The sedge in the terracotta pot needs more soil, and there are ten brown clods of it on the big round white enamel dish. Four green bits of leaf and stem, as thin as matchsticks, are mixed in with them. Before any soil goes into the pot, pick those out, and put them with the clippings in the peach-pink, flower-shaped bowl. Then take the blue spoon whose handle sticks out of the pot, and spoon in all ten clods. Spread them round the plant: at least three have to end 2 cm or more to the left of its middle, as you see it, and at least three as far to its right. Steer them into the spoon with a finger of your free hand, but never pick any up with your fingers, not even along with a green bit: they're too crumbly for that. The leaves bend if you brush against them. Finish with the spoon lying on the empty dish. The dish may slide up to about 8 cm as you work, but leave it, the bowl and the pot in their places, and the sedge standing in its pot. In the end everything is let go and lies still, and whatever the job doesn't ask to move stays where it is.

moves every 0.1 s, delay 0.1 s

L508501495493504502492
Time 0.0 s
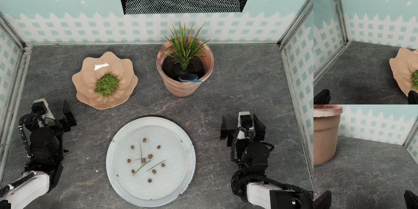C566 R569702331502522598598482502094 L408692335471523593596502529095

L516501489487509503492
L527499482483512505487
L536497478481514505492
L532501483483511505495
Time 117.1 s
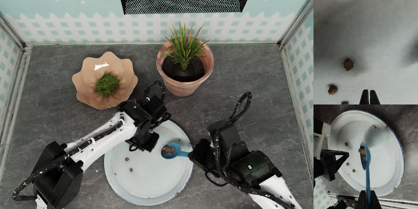C566 R525691292453584528571555456004 L486717307506599490588490455000

R501501495506506508497 L469480494508498498500
R500500496507507509497 L466480495508497498500
R499499496508507509497 L466479495509498498500
R499498498508506508497 L468481494508498498500
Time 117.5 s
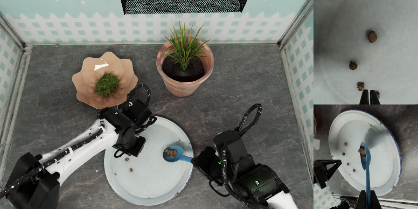C566 R527692289450580534566560454004 L473714304506600495590492457000

R499498498508506509497 L467480494508498499500
R499498499508507509497 L466481494508498499500
R498499498507506509497 L467483493508498499500
R497498499507506508497 L470484493507498500500
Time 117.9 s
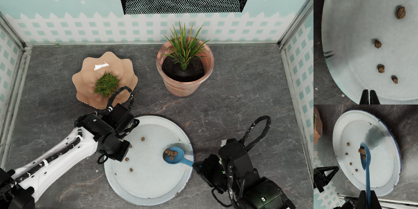C566 R527693285448575540560566454004 L461711300505600499592495460000

R497498501507506508497 L475485495507499499500
R497498502507506508497 L479487496507499500500
R498498503506505507497 L481489496506499500500
R497497504506505506497 L487489498506500499500
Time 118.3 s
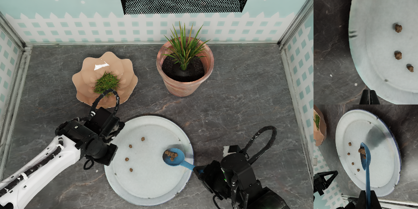C566 R528693283446571545554570454004 L453709298504600503592497462000

R496497504506504506497 L489490499505500499500
R496498503506504506497 L491491499505499499500
R497499504506504507497 L491492499505499500500
R497498504506505507497 L491491499505499500500
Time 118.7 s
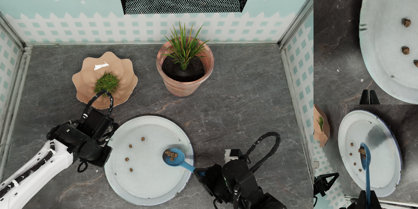C566 R528694282445568548551573454004 L450708297504600505593498463000

R496497504507505507497 L491491500506499500500
R496496504507504506497 L492491500505499499500
R496495506506503506497 L495492500505499499500
R497494508505503505497 L498493501504499499500
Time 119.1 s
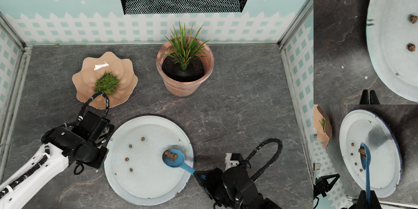C566 R528695281445566551548575454004 L448707296503600507593500464000

R497494508505502504497 L499494501504500499500
R496494508505502504497 L500493501504500499500
R496494507505502504497 L500493501503500499500
R496494506504501504497 L501493502504500498500
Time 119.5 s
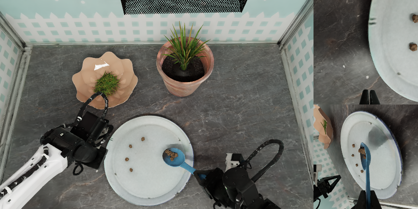C566 R528695282445565552547576454004 L447707296503600507593500464000

R497495505503500503497 L501494501503500498500
R498496503 L501496501
R498498501
hold
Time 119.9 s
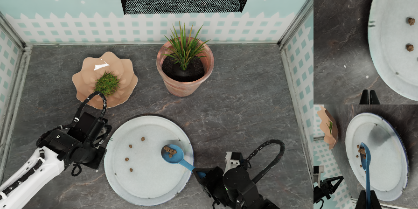C566 R527693283444562554544578457004 L447706297504599510593500464000

hold
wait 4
R500488501501502497497
R499475503501504495497
R502453512502506494497
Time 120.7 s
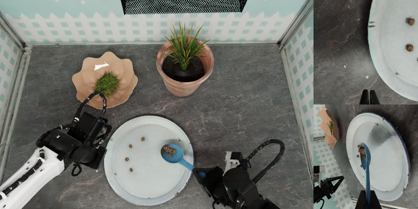C566 R526692283444563554546578457004 L447705297504599510593500464000

R507437522503508493497
R514436530503509492497
R519443533502509490497
R522455536501507489497
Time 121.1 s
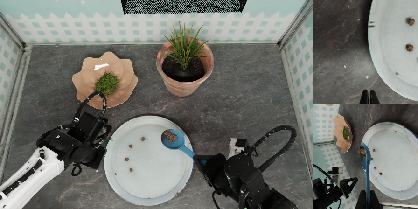C566 R527670292451562561545578457004 L447705297504599510593500464000

R522461538501505488497
R521470536500503489497
R517476533500501491497
R514481527500500493497
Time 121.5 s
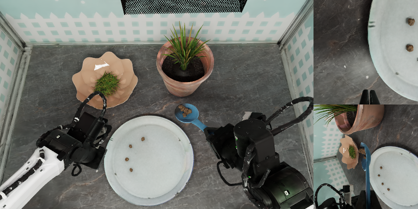C566 R534660307463566565548574453004 L447705297504599510593500464000

R513483528501500493497
R513484531501500493497
R513486531502501494497
R514488533502501494497
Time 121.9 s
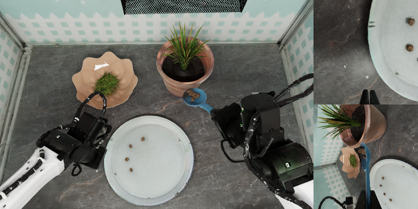C566 R538656319469568567551571452004 L447706297504599510593500464000

R514489535502501494497
R513488535503501495497
R513490537503501494497
R513491538503502494497
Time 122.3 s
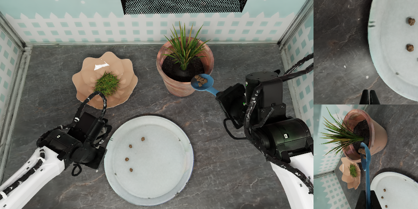C566 R543655330474569567553568450004 L447706297504599510593500464000

R513490538504502495497
R512491535504502495497
R511492530504502495497
R509491526505502495497
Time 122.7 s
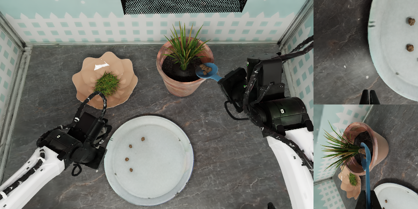C566 R546656341478570568554567449004 L447706297504599510593500464000

R509491523505502496497
R509491519504503496497
R507490514504502497497
R506490513504503496497
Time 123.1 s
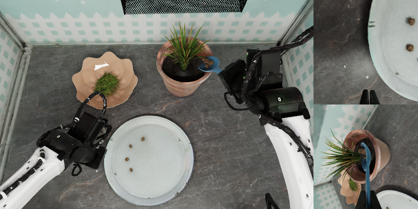C566 R547656346480570569555566449004 L447706297504599510593500464000

R506491512504503496497
R506491514504503496497
R505492514504503495497
R504492514504503495497
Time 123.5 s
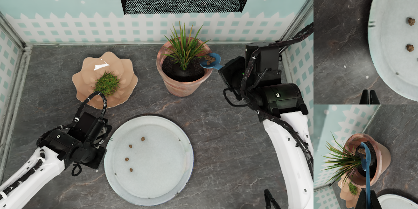C566 R548656349483569570556565449004 L447706297504599510593500464000

R504492512504503496497
R503491509504503497497
R503490506504502497497
R502490505503502498497
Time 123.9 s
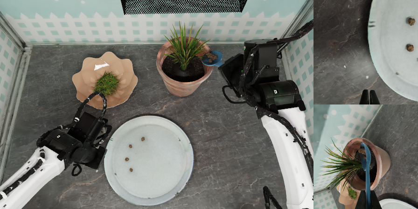C566 R549657351486569571556565448004 L447706297504599510593500464000

R502491505503501498497
R502491504503501498497
R501493503
R500496502
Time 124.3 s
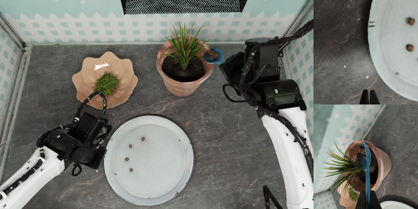C566 R550655351487568572556565449004 L447706297504599510593500464000

R499498501
hold
hold
hold
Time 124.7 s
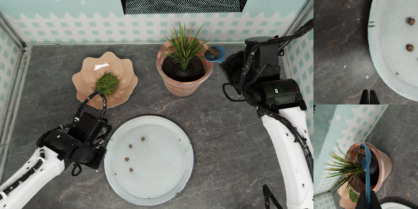C566 R550654352488567573557565449004 L447706297504599510593500464000

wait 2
R496506501502498495497
R492512502503495490497
R489518502504493485497
R490520500505493483497
R493516501507493482497
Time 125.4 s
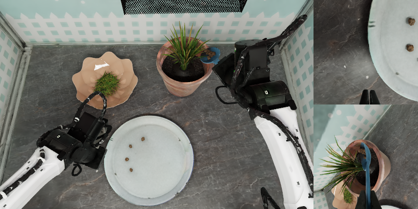C566 R545660353490568573568558455004 L447706297504599510593500464000

R496510501508494484497
R499501500508496487497
R500496500508497489497
R501495498508497490497
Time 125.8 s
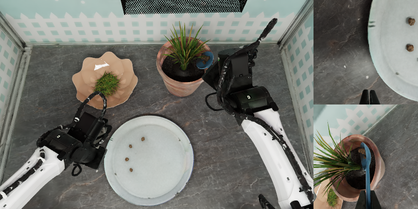C566 R542666354495566575578549462004 L447706297504599510593500464000

R500497497507497490497
R501498496506497491497
R501498497507496489497
R501498497507495487497
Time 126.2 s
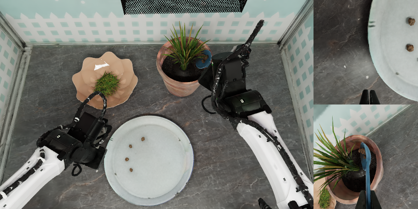C566 R541668354498563578586541469004 L447706297504599510593500464000

R502497497506496489497
R503493497505490482497
R505492497504483474497
R505493496503478468497
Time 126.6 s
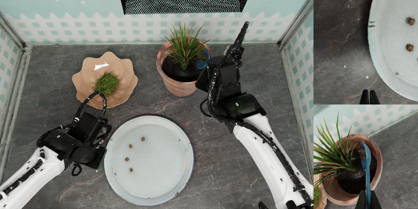C566 R540668355499561579593529478004 L447706297504599510593500464000

R504494495502475465497
R504495494502474463497
R504495494502474463497
R504495494502473462497
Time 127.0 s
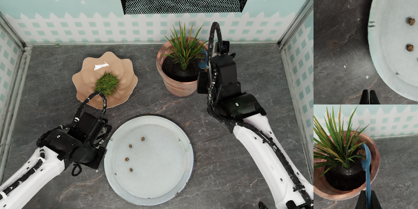C566 R540668355500561579600496504004 L447706297504599510593500464000

R504495494501473463497
R503495493501473463497
R503495493501473463497
R504495493501479470497
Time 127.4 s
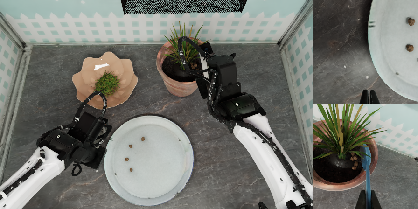C566 R541668355500561579587461530004 L447706297504599510593500464000

R504495493501484477497
R504495493501490486497
R503496493501495493497
R503496493501498497497
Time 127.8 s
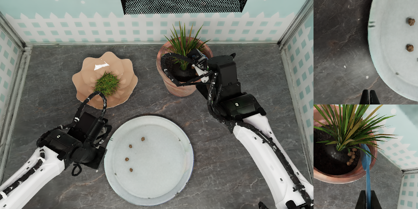C566 R541668355500562579573446542004 L447706297504599510593500464000

R503495493
R503496493
R503496493
R502496494
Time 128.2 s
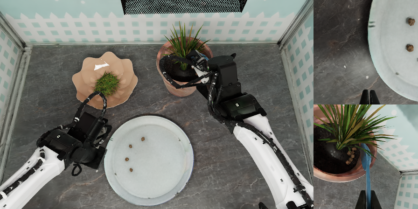C566 R541667353500561579572445542004 L447706297504599510593500464000

R501499496
R501502499
R500504500
R500503500
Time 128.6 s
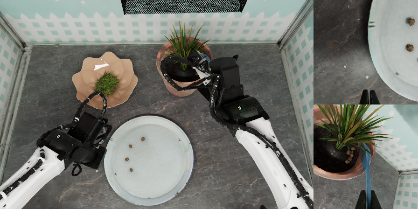C566 R541666353500560580572444542004 L447706297504599510593500464000

R500503500
R500503500
R500502500
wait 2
R500502500
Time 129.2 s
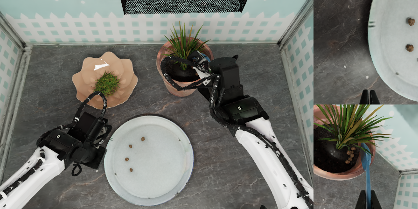C566 R541667353500560580572445541004 L447706297504599510593500464000

hold
hold
R500502500
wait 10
R500501500500513518497
R500501500500525536497
R500501500500536551497
R500501500501541558497
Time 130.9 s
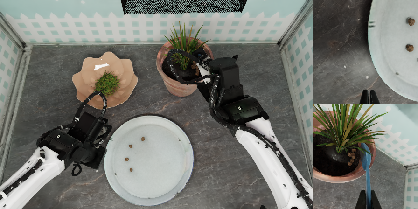C566 R541667353500560580593470522004 L447706297504599510593500464000

R506491499498534551497
R512482498496524542497
R515472497495515534497
R518464498496511531497
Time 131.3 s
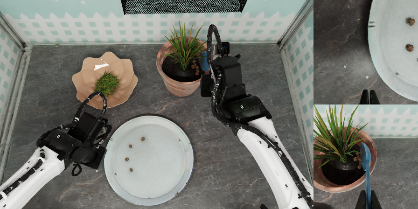C566 R544664352498563578600506498004 L447706297504599510593500464000

R515466495495507529497
R512471492493505528497
R497479480492502521497
R483486469491500516497
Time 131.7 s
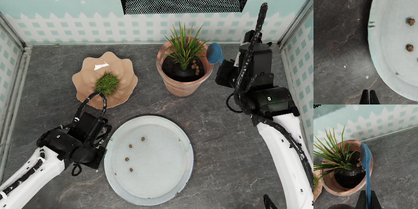C566 R551654352491564577594530486004 L447706297504599510593500464000

R476493464491498511497
R472488458493497509497
R475481455495498508497
R479479459497499507497
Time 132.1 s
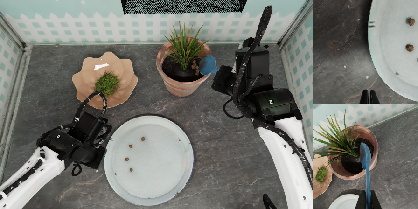C566 R542655339483572568592536484004 L447706297504599510593500464000

R480482458496500507497
R481485459495501507497
R483488462496501506497
R484489461496502506497
